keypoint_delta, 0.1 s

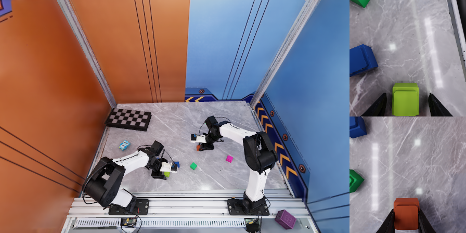R 155 855 445, -46 89 -5, 2 7 100, 31. L -63 881 293, 45 89 -10, -18 -2 -98, 59. Camera 900, -1 77 64, 100 1 0

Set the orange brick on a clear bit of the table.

R461487488501502523501497500 L500500500501500504499500495
